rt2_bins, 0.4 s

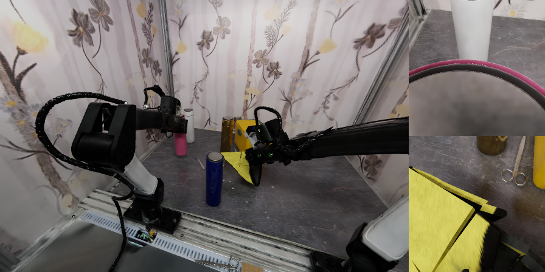R 276 -1 145, 60 45 -66, 60 -80 1, 9. L 362 353 199, 85 12 -52, 14 -99 0, 63. Camera -283 25 536, 84 25 -48, 29 -96 0

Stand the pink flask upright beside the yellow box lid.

0 128 123 132 140 112 145 255 127 94 142 129 127 104 200
